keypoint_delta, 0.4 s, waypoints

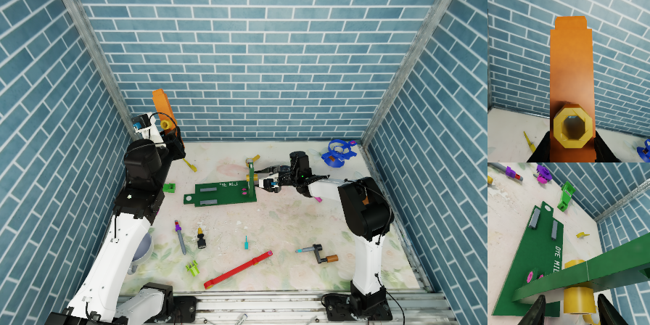R 58 780 560, -92 32 21, -8 -70 71, 50. L -204 477 507, 5 6 100, 94 -34 -2, 38. Camera 903, 1 77 64, 100 -1 0

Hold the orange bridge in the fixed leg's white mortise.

R498498503499499505501497503 L500500500487503500513494500
